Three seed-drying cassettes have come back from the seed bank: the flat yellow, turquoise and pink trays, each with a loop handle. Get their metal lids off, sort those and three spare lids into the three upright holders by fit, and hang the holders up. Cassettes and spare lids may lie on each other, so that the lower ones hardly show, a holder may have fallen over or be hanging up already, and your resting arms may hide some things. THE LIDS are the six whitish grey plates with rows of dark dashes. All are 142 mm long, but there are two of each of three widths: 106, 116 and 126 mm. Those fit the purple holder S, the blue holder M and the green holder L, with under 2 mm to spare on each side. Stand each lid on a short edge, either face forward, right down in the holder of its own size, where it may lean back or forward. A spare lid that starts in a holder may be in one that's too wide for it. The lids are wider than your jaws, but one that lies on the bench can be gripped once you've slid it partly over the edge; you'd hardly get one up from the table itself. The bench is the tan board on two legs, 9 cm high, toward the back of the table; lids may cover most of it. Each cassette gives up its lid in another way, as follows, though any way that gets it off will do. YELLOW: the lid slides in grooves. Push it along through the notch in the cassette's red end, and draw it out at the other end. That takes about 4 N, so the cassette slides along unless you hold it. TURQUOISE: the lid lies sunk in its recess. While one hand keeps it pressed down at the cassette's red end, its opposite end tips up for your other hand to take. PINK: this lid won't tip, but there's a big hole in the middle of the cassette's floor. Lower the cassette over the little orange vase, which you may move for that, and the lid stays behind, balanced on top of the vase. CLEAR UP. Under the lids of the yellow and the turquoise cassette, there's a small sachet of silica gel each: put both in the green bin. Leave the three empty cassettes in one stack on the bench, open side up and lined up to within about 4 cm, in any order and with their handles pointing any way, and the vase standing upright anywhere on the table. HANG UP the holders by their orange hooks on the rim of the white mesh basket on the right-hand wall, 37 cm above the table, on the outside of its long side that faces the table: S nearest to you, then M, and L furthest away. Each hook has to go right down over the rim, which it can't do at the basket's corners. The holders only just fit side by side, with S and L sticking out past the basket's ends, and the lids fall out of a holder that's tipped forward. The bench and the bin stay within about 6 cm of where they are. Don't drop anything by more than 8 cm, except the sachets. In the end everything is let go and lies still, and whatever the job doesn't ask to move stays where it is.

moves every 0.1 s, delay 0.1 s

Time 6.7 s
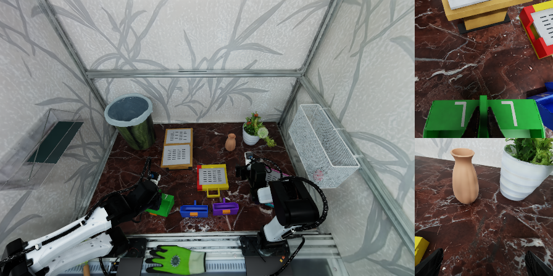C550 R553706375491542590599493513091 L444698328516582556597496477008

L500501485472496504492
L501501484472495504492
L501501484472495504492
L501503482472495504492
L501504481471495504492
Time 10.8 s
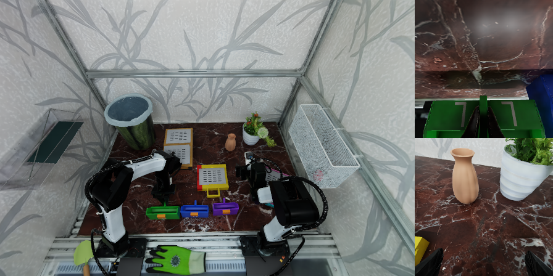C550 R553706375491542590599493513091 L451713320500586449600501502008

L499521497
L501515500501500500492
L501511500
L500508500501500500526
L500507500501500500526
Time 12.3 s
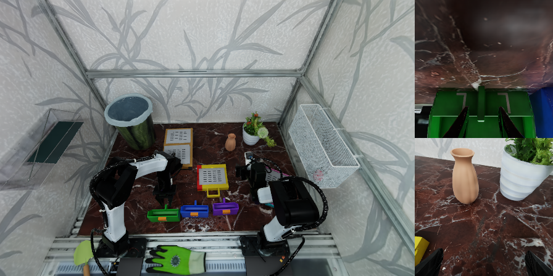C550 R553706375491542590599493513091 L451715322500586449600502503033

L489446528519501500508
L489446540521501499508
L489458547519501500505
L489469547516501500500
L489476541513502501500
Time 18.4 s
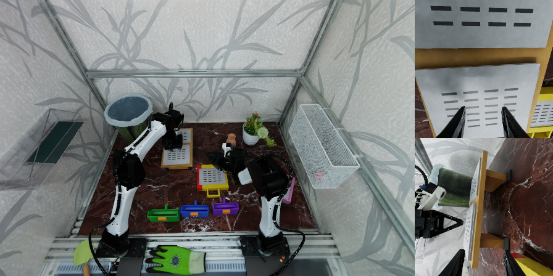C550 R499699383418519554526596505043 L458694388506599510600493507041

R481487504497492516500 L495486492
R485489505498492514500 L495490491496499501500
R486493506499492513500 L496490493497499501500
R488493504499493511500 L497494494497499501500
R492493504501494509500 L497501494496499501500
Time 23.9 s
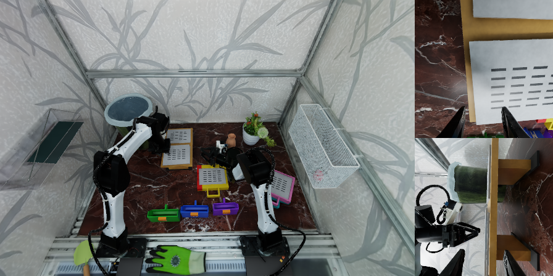C550 R492698389409499543499600500043 L443695380506600507600494508041

L501515503
L502511504
L502510504501499500500
L505507503
L508506502
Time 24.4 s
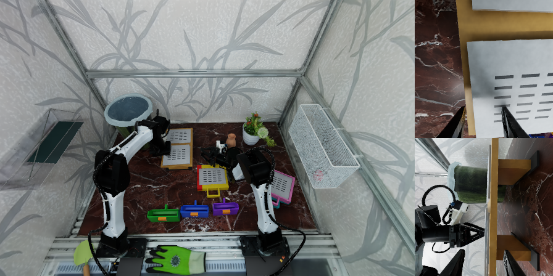C550 R492698389409499543499600500043 L443699380506600507600494508041

L511505503
L513505505
L518505507
L522505508
L522505508
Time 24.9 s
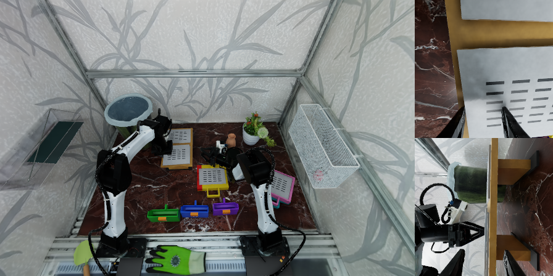C550 R492698389409499543499600500043 L446699382506599508599493508041

L522505506
L521505506498498502500
L521505505498498502500
L521505505498498502500
L520505504498498502500
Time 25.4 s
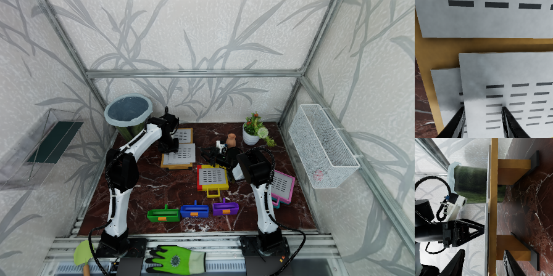C550 R492698389409499543499600500043 L454699386507599509599493508041

L515502502498499502500
L510500500498500502500
L502496497
L496492497
L494485496
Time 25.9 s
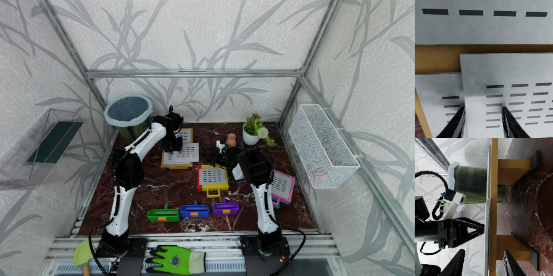C550 R492698389409499543499600500043 L457699387506599508599493507041

L493477497
L495471498
L495470499500499501500
L495481497
L496495496497499502500
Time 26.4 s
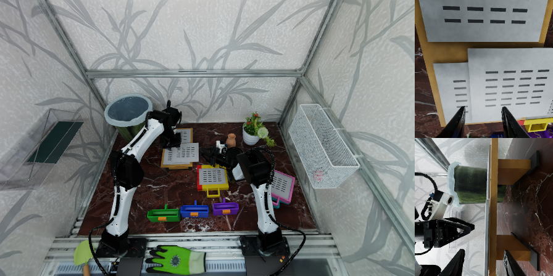C550 R492698389409499543499600500043 L457689387507599510599492507041

L496507494496499503500
L497507496497499502500
L498506498
L498505499
L498505499
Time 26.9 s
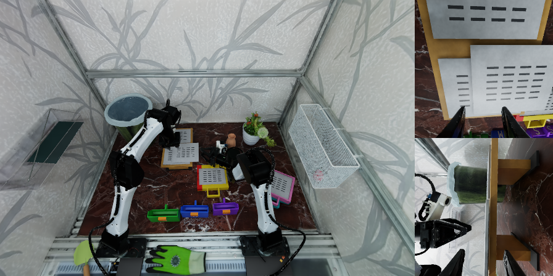C550 R492698389409499543499600500043 L456688386507599509599493508041

L499504499
L499504500
L499503500
L499502500
hold
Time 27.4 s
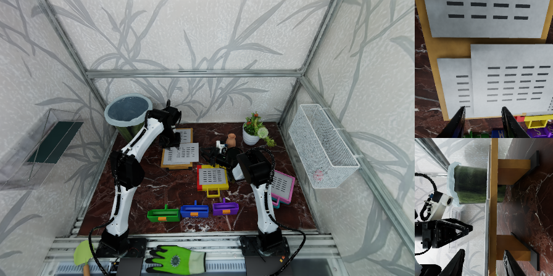C550 R492698389409499543499600500043 L456689386506600507599493508041

hold
hold
R499501499500503501500 L492494500502498500500
R498501498500505501500 L484488499503496500500
R493502497500505501500 L473479496506493500500
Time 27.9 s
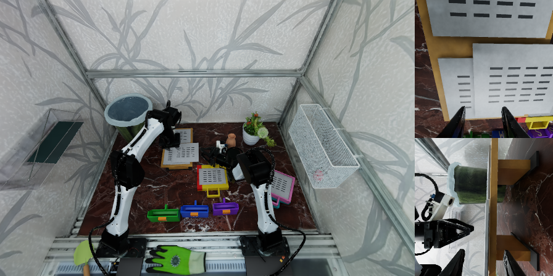C550 R492698389410499544499600500043 L455691385504600506599495509041

R487503495500503500500 L466464496511491498500
R482503493 L464453496515490497500
R481503496 L465451498517491496500
R482503501 L466458497516491496500
R482502506 L466465495514492497500
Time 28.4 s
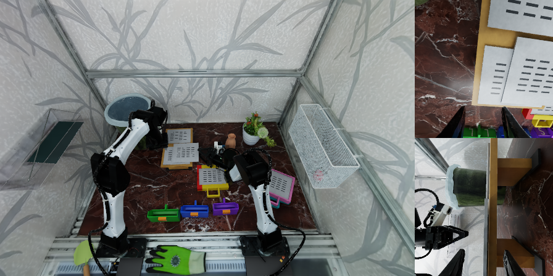C550 R488699389411499546499600499043 L440683380503599511598495521041

R486501505 L478474499511495498500
R488501502 L478474499512495497500
R490502499499499500500 L476473496513494497500
R489502499 L468470491514493497500
R490502498 L465464491517492497500
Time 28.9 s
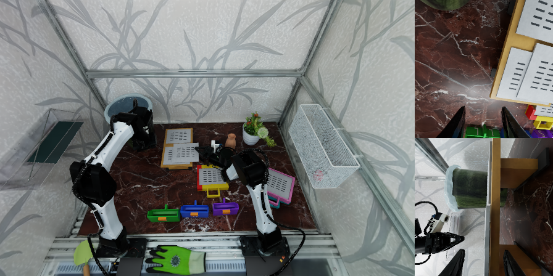C550 R484698391412499547499600500043 L428677376503598519595492531041

R492502498 L469464493517493497500
R494503497 L474470494515495497500
R495502497 L480475498514496498500
R495502497 L489482501511499498500
R495502497500498500460 L493483501510500498500
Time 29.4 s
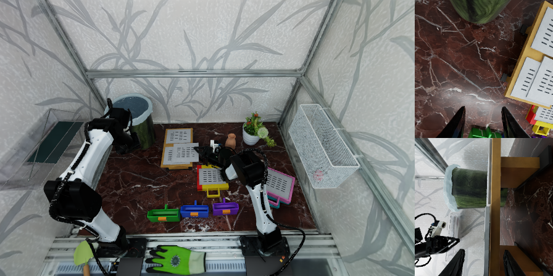C550 R483699391412499547499600500043 L415669370501595531590486542042

R496502497500498500460 L494483502510500498500
R497501498500499500481 L493483500510500499500
L494482501510501499500
L495482502510501499500
L495483502509501499500
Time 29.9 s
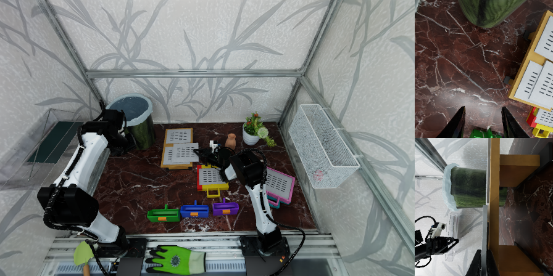C550 R482699391411499546499600500004 L411668369499594534588485545042

L496484502509501499500
L496484501509501499500
L499485502509502499500
L501485504508503499500
L503486505508503499500
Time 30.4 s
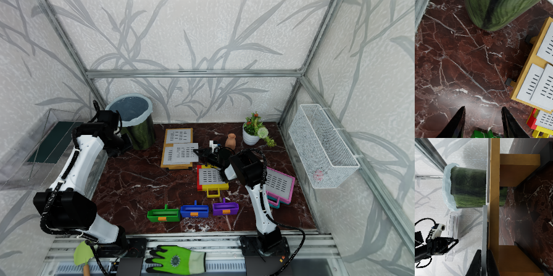C550 R482699391411499546499600500004 L408667367498593536587484547042

L503487506507503499500
L503487506507503499500
L503487506507503499500
L503487505507503499500
L502490504506502499500
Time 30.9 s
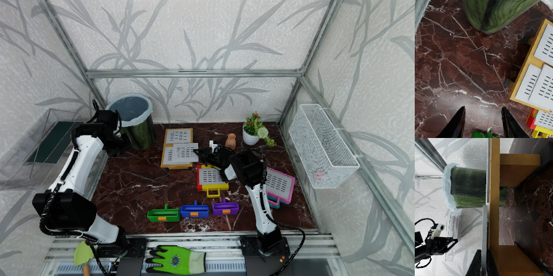C550 R482699391411499546499600500004 L408665368499592538587482546042

L501494503503502499500
hold
L500502501
L500502501
L500502501
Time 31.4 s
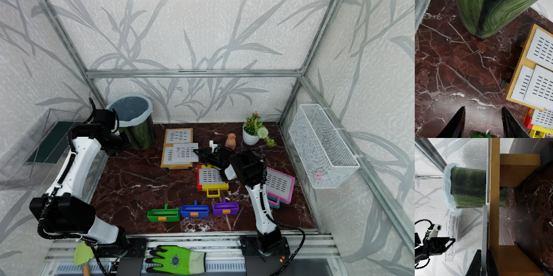C550 R482699391411499546499600500004 L408663368501591542588479543042

L500502501
L500502501
L500502501
hold
hold
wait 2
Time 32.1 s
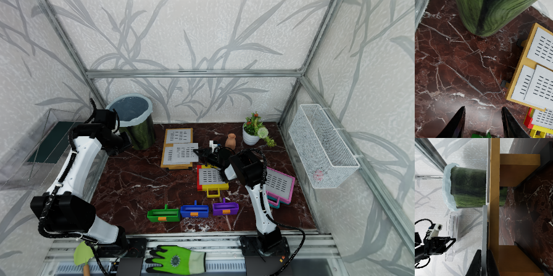C550 R482699391411499546499600500004 L408664369501591542588480543042

R502496498
R504493496500498500497
R507482491504496498497
R509472486507493495497
R506461481513490491497
R504452481519489489497
R498451479523489488497
R494459476523489487497
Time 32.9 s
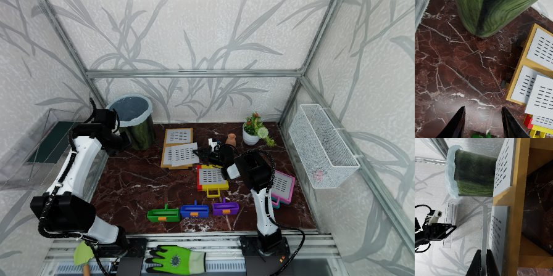C550 R482690384407502536506599510004 L408663369501591542588479543042

R489471473521489486497
R485479470520489485497
R482484468520488484497
R483484468521488484497
R485485471521489484497
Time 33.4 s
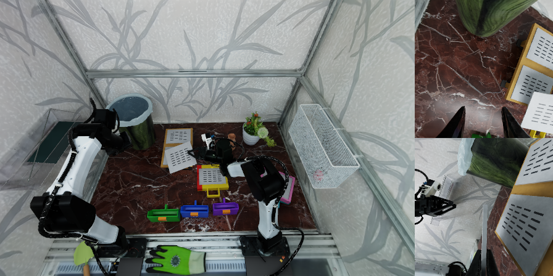C550 R476681374403510524519591536004 L408663369501591542588479543042

R485483473522489485497
R484482475523488486497
R485481476523488486497
R486481476523489486497
R488482475523489486497
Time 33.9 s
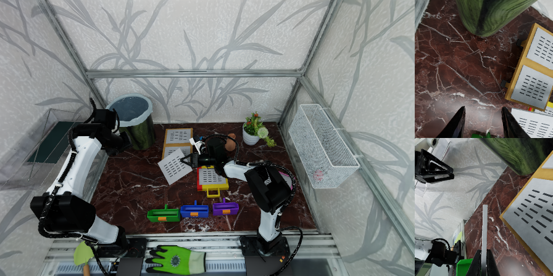C550 R468680362404525511526576559004 L408663369501591542588480543042

R488481473523489486497
R489482473522489486497
R491481473522489486497
R492481473522489486497
R494480474522489486497
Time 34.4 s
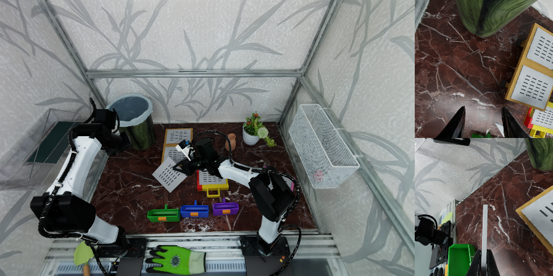C550 R462678351408538503526557578004 L408663369501591542588480543042

R494479474521489486497
R495479474521489487497
R496479474521488487497
R498479474521488486497
R498479474521488486497
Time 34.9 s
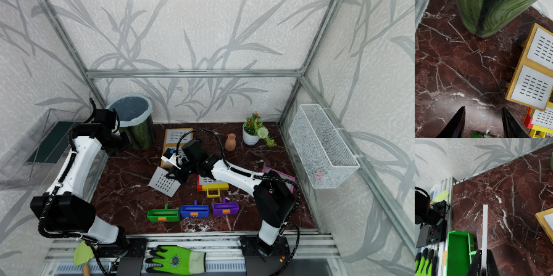C550 R456675339417555497517531594004 L408663369501591542588480543042

R500479474521488486497
R501482474520488486497
R503484474519489486497
R504485474519489485497
R506489474519488485497
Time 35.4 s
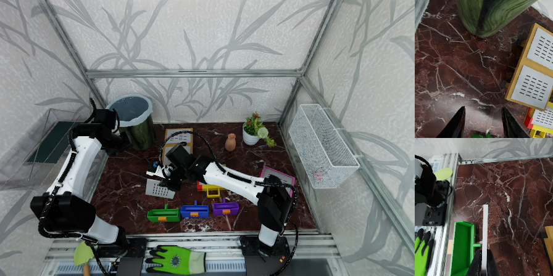C550 R452671326427568497502506600004 L408663369501591542588480543042

R507492475518488484497
R509497485513493488497
R509502488510494488497
R508506490508495488497
R506504489507495489497
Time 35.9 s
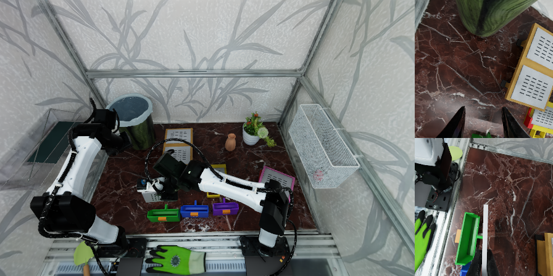C550 R451669316437578500486488598004 L408663369501591542588480543042

R504501489506495491497
R505501492505496493497
R505501495503497494497
R505501495503498495497
R503500495502498495497
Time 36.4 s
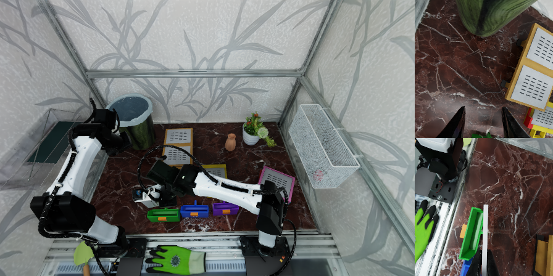C550 R451672311444583501478484596004 L408663369501591542588480543042

R503499494502498496497
R502499496502498496497
R504498498501499497497
R504497500
R504496502
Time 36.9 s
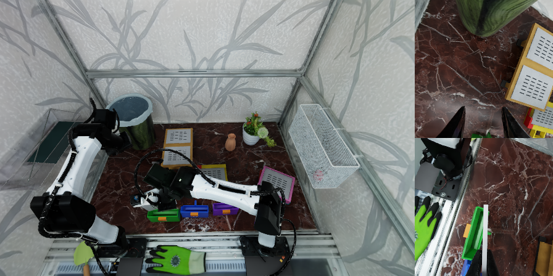C550 R451673309447585500474484595004 L408663369501591542588480543042

R504495502
R503495502
R503496502
R503499502
R502501501
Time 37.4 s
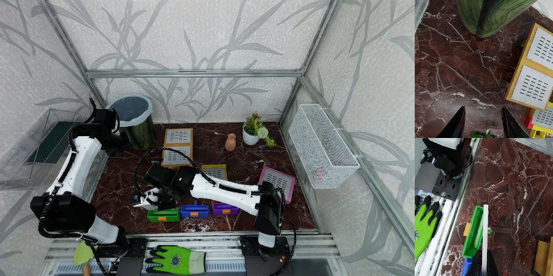C550 R452672309448585500474484595004 L408663369501591542588480543042

hold
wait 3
R499502501
R498505501500501501497
R498512500
R498519499
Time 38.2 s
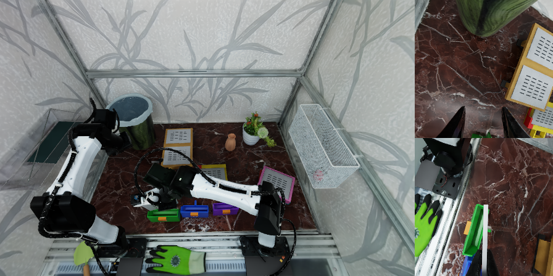C550 R452672309448586500474484595004 L408663369501591542588480543042

R497524499500503500497
R496521500500505501497
R492514500500507502497
R489511500500508502497
R490510499500513502497
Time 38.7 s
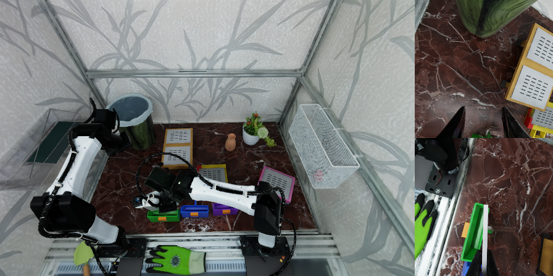C550 R451678310449586503478483596004 L408663369501591542588480543042

R491512499499517501497
R494513495499517501497
R495515493499516501497
R499520493500511501497
R500523494501507501497
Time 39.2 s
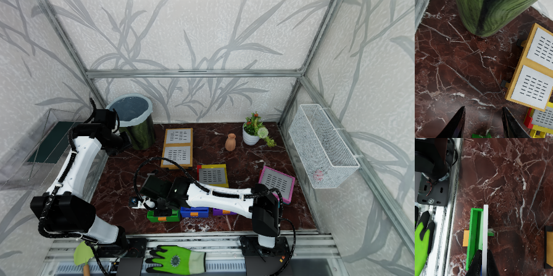C550 R449681308450586511493483598004 L408663369501591542588480543042

R501523496502504501497
R500517497503503502497
R499513497503502503497
R499509497503502503497
R499508496502501503497
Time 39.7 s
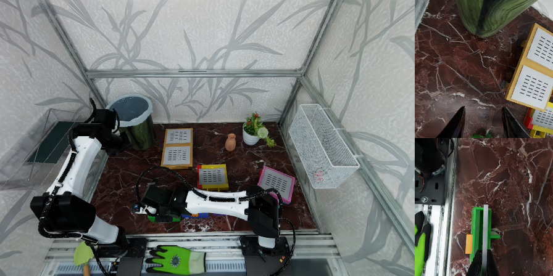C550 R449688307451586515496481598004 L408663369501591542588480543042

R499506495502501503497
R500507495502500503497
R500506494502500503497
R500503495
R499500497
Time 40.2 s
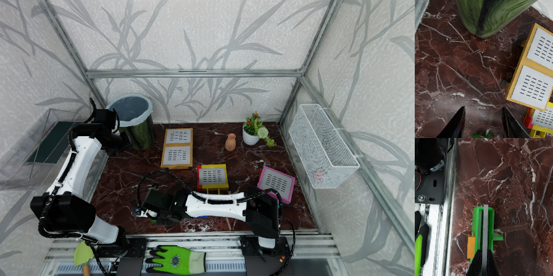C550 R450692306451586516496479598004 L408663369501591542588480543042

R500498497
R500498497
R500498497
R500498497
R500497497
R500497498
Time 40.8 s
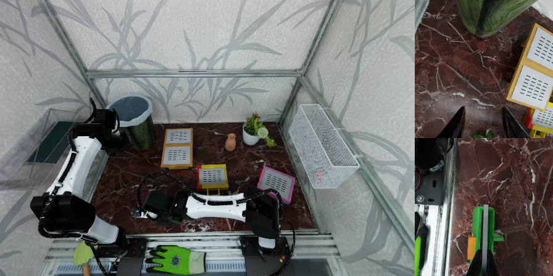C550 R449693305450585517496478597004 L408663369501591542588480543042

R500496499
R500496500
R500496500
R500497500
hold
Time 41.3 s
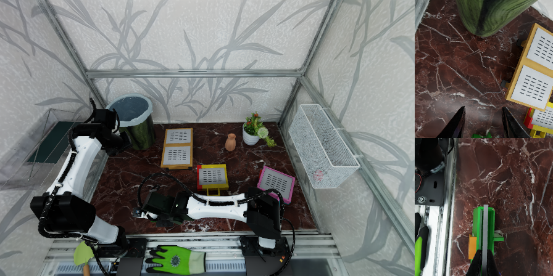C550 R449693305449584517497478597004 L408663369501591542588480543042

hold
hold
hold
R500500500499500500515 L506502507501501502500
R500500500499500500515 L511504513502503504500
R500500500499500500511 L520507523503506505500
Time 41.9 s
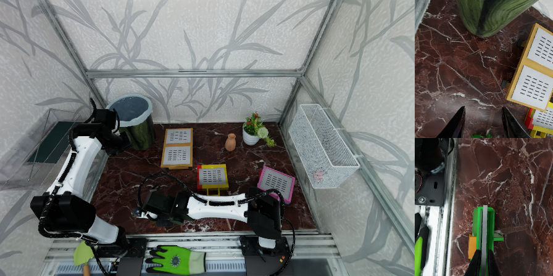C550 R449692305449584517497478597012 L409664369500591541588481543042

L527507531504508505500
L528507535505508505500
R502498500 L529506536506508505500
R504495499 L529506535507508505500
R506492500500501498500 L530506535507509505500
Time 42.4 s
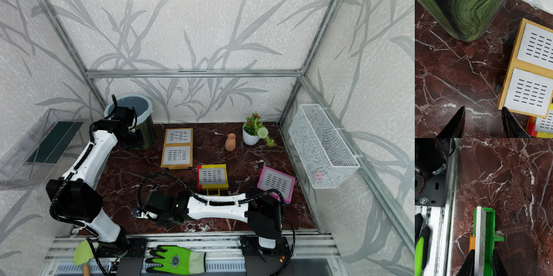C550 R449692305449584517497478598017 L420669379500591542594485532042

R506493500 L521502526506507504500
R509488498 L521502527506507504500
R511482497 L523503528507508505500
R512474495 L531506533507510506500
R509477496 L524506525506508505500
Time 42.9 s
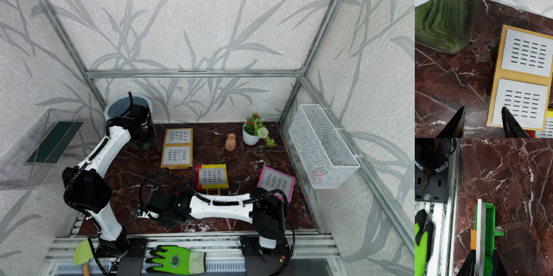C550 R452689304450585517497479598017 L430672389500589546597489523042

R514478495501500501500 L523506525506508504500
R521481494501499500500 L524505527507508504500
R528481492501499500500 L530505533508509505500
R523490493 L525505525506508504500
R523497493500499497500 L526506524506508505500
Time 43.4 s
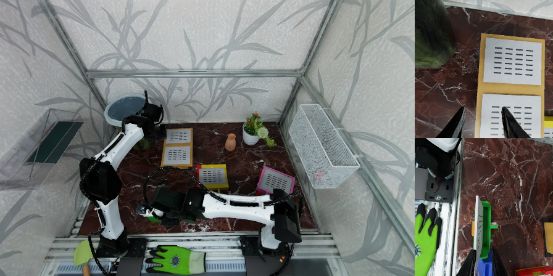C550 R457676302444581517498478597017 L440677399501587550599492512042

R522502494500499496500 L525506525506508505500
R527502494500499496500 L530507532508509505500
R520501495500499497500 L525507523506508504500
R512503496500499497500 L525509522506508504500
R506509497500499496500 L526508525507509505500
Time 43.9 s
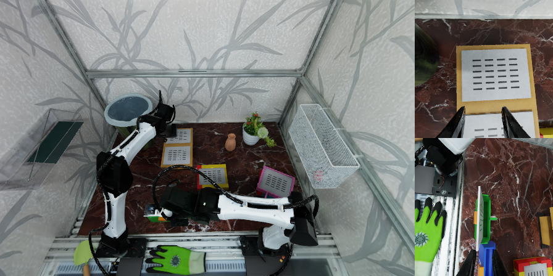C550 R464672301441579518499477597017 L451682407502585553600497502042

R505513498500499495500 L532508532509510505500
R505513498500499495500 L526506524507508504500
R504511498500499495500 L526509521507509504500
R503509498500499496500 L524508521507509504500
R502508499500499496500 L525507524508509504500
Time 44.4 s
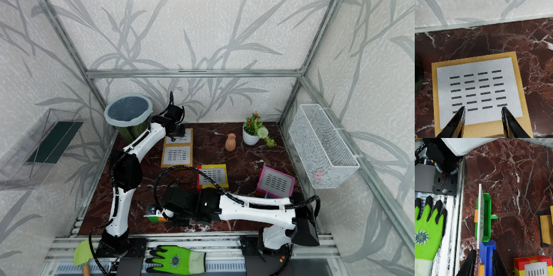C550 R465673301442580517498478597017 L460687415503582557600501492042

R501507500 L525508523508508504500
R500506500 L519505516506506503500
R500504500 L515503513506505502500
L513501512506504502500
L512500512506504501500
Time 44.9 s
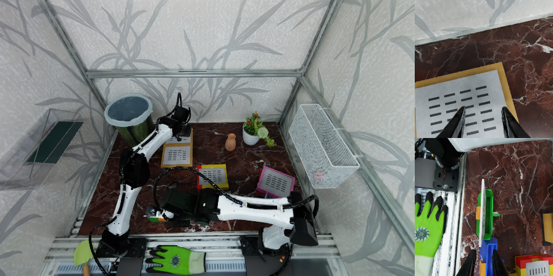C550 R466675300445582517497478597017 L467692420505580560599505485042

L513502512505504501500
R499499501 L513503510504504501500
R499499501 L512502510504504501500
L512502509504503501500
R499498501 L511502508504503501500
